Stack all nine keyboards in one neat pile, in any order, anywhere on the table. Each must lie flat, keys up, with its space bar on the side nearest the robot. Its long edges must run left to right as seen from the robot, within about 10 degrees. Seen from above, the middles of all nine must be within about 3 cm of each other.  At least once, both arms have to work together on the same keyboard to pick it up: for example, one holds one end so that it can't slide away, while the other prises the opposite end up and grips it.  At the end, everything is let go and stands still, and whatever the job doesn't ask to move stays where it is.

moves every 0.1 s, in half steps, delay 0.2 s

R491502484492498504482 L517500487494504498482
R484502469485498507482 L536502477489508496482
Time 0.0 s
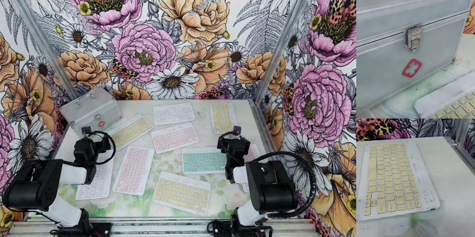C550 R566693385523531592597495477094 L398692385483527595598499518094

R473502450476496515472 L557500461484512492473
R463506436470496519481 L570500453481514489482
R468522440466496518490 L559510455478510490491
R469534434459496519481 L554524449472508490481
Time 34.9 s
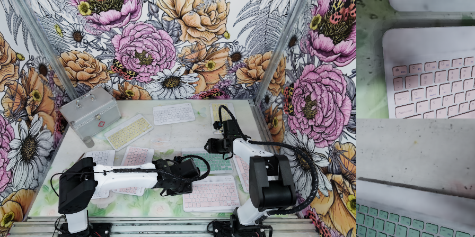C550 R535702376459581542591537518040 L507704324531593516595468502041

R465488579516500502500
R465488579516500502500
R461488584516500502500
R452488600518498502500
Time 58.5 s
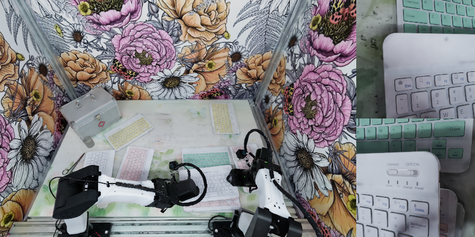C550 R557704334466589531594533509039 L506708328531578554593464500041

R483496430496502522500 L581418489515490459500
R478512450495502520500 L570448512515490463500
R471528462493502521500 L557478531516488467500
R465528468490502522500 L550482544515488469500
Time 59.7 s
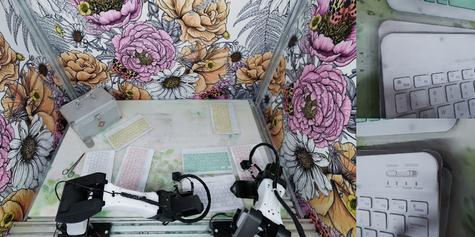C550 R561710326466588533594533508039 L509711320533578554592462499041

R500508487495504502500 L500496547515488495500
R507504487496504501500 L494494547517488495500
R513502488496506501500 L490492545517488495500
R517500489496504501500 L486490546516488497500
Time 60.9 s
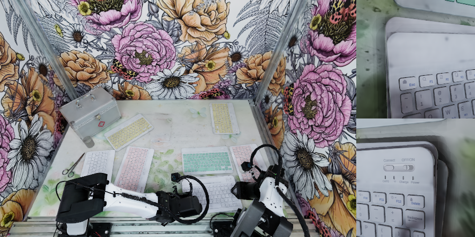C550 R562712325464588530593536507039 L508713320532577555593462499041

R510496497 L493480531511492498500
R506500496 L498488518509496499500
R504502495 L497496508
R503502497
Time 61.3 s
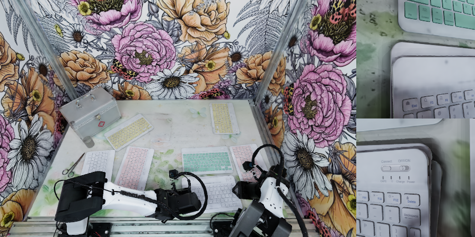C550 R563711325465588532594535506039 L506711325531573560592460501041

hold
hold
hold
hold
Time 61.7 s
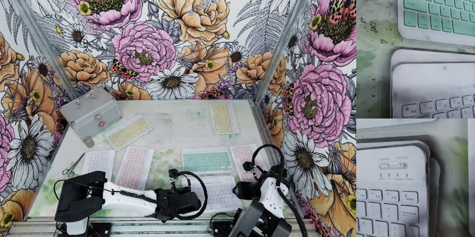C550 R563711325466589531594534506039 L506710325531573561592461500041

hold
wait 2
R499486502 L501488498
R499472502 L501474498
R500452500 L501452498
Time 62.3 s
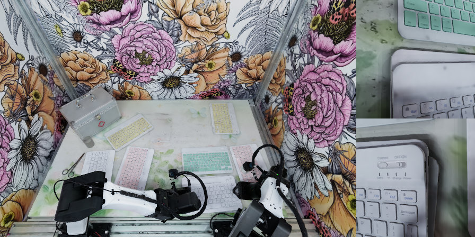C550 R563711325466589531594534505039 L506710325531573561592461500041

R497442497 L504434499
R492458510499500496500 L509444499
R491478526499500491500 L507464498
R491496550502500482500 L501490498
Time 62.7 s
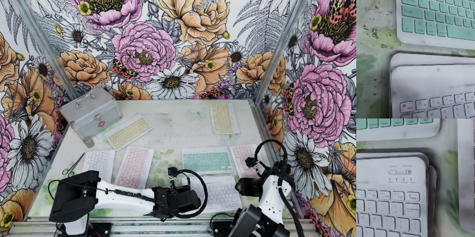C550 R565702327469589534595531507039 L506703325532572562592460500041

R502498573505506474500
R512496572509510474500 L503496499
R520496586513514471500 L504494499
R524500594514514467500 L506494500
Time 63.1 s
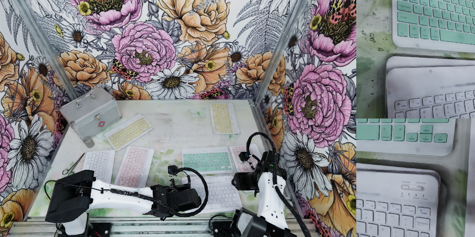C550 R561701333475592532597521514039 L506702325530573561592461500041

R521498595517510466500 L506496500
R523498602520512462500 L504500499
R524498604522512463500
R521498601521510465500
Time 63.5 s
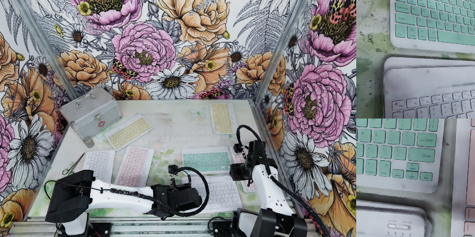C550 R562703344490593534599506514039 L506701325531573561592461500041

R522494580520510473500
R520494569521510478500
R516496561518508479500
R511500559515506482500
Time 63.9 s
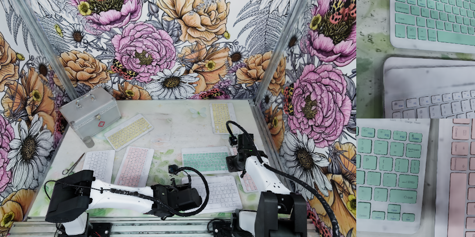C550 R564705354503592539599491513039 L506701325531573561592461500041

R508500554514504484500
R508496550515506486500
R507496545515504488500
R506496543515504488500
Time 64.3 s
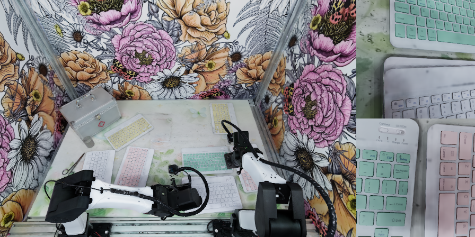C550 R564706360510591541598483513039 L506701325531573561592461500041

R507496541514504490500
R503496539514504490500
R504494536512504491500
R502492530511504493500
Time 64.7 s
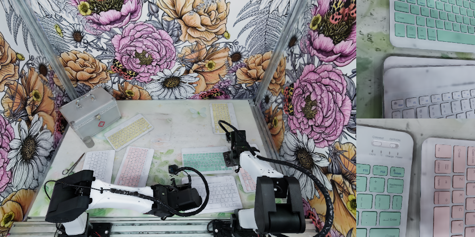C550 R565707363514589543597479513039 L506701325531573561592461500041

R504490525510504497500
R501492520510504497500
R502494518509504499500
R502494518509504499500
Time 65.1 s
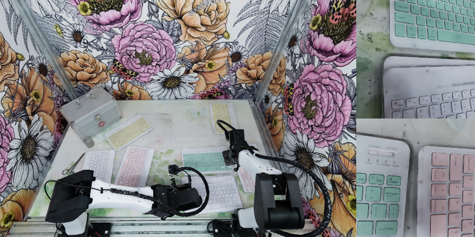C550 R565707364516589544596477513039 L506702325531573561592461500041

R501496515506504500500
R499498510
R498498506
hold
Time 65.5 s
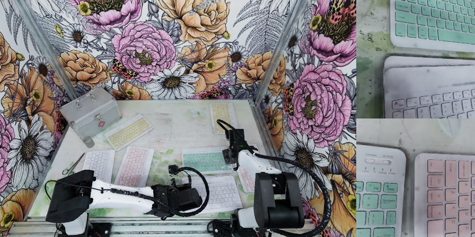C550 R565707366517587546596476510039 L506702325531573561592461500041

hold
hold
hold
hold
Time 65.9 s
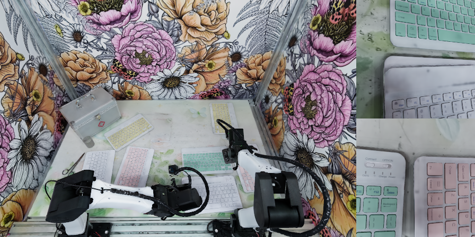C550 R565706367517587547597476510039 L506702325531573561592461500041

R498528499
R498556499500498500500
R497572484494498500500
R498576465485498499500
R496558458483496500500
R493548453480496501500
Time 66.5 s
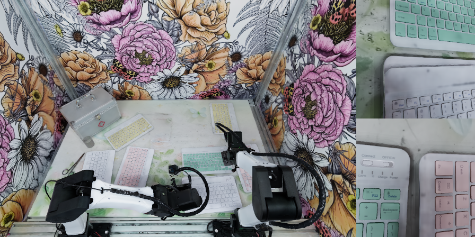C550 R565715365517588544597476511039 L506702325531573561592461500041

R482546449480498503500
R472548443476500506500
R453548441478500509500
R436550437476498513500
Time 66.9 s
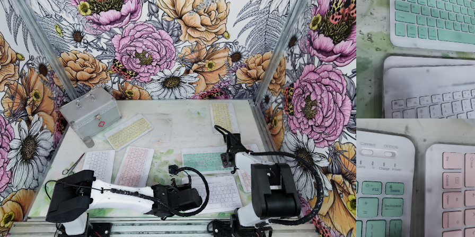C550 R564715366519588544596474510039 L506702325531573561592461500041

R429548436476498513500
R434546436475498510500
R455544437475500506500
R473544439474500501500
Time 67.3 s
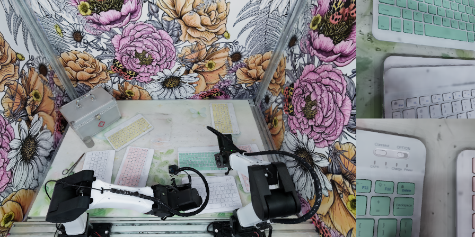C550 R555715365516587546597477511039 L506702325531573561592461500041

R498530459482504496500
R511518474489504494500
R511494487495504496500
R505470498501502498500
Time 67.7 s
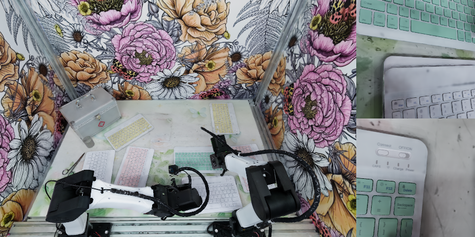C550 R552715365517587547597476509039 L506702325531573561592461500041

R505446498
R505426498
R507446492
R509478482494502498500
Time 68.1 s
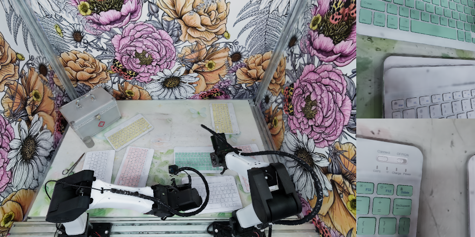C550 R552708367517586549597476508039 L506702325531573561592461500041

R511506474489502496500
R511510476491502497500
R509506482492502497500
R507506486
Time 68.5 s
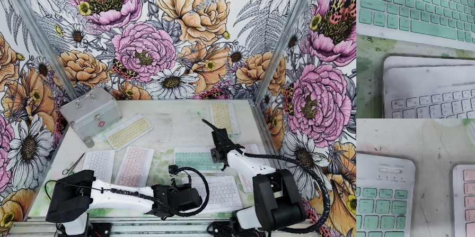C550 R552705366517586548597476508039 L506702325531573561592461500041

R506504489
R505502493
R503500497
hold
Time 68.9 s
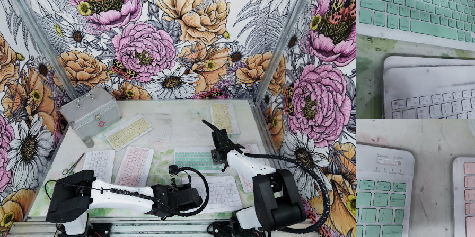C550 R553705365518587546597475508039 L506702325531573561592461500041

hold
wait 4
R500502500494500506500 L493498519491502501500
R501502503486500514500 L486494540483504500500
R499502504479500524500 L479492565474506501500
